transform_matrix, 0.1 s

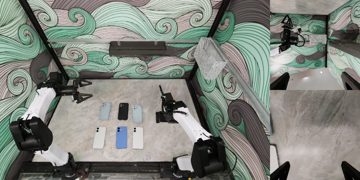R 262 -255 116, 23 -2 -97, -1 -100 2, 92. L 360 201 307, 26 -94 -20, 97 26 3, 93. Camera -133 -63 885, 65 0 -76, 0 -100 0
right matrix: 0.972 -0.015 0.233 0.262 -0.010 -1.000 -0.019 -0.255 0.233 0.016 -0.972 0.116; gripper: 0.092
left matrix: -0.028 0.966 0.256 0.360 0.205 0.256 -0.945 0.201 -0.978 0.026 -0.205 0.307; gripper: 0.093

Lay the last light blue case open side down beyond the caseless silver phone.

right matrix: 0.961 0.001 0.277 0.267 0.003 -1.000 -0.006 -0.254 0.277 0.007 -0.961 0.124; gripper: 0.093
left matrix: -0.034 0.965 0.262 0.361 0.205 0.263 -0.943 0.202 -0.978 0.022 -0.207 0.305
